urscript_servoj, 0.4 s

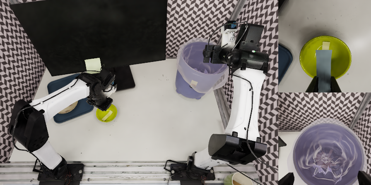R joints -15 87 108 -58 -12 -9, 399 -371 384, 80 0 -60, 0 -100 1, 92. L joints -34 99 79 -63 -2 -2, 287 120 113, 11 -5 -99, -51 -86 -1, 17. Camera -114 -46 861, 55 -1 -84, 0 -100 1
servoj([-0.2621, 1.5194, 1.8874, -1.0176, -0.2157, -0.1575]) # right
rq_move(0) # right
servoj([-0.5932, 1.7257, 1.3723, -1.0941, -0.0305, -0.0404]) # left
rq_move(207) # left

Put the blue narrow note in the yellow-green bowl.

rq_move(1) # right
servoj([-0.5875, 1.7468, 1.3177, -1.0767, -0.0152, -0.0086]) # left
rq_move(225) # left
